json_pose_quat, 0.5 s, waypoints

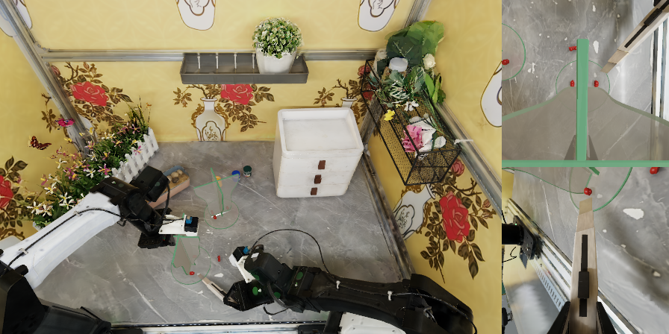R 90 -29 84, 1 72 -70, 38 -65 -66, 25. L 219 131 160, -3 -31 -95, -100 7 0, 5. Camera -138 -71 894, 64 -2 -76, -2 -100 1
{"right": {"position": [0.090, -0.029, 0.084], "rotation": [0.380, -0.905, -0.173, -0.081], "gripper": 0.025}, "left": {"position": [0.219, 0.131, 0.160], "rotation": [0.117, 0.673, -0.722, 0.106], "gripper": 0.005}}

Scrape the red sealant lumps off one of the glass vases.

{"right": {"position": [0.110, -0.009, 0.080], "rotation": [0.360, -0.917, -0.159, -0.072], "gripper": 0.000}, "left": {"rotation": [0.118, 0.675, -0.721, 0.104], "gripper": 0.000}}
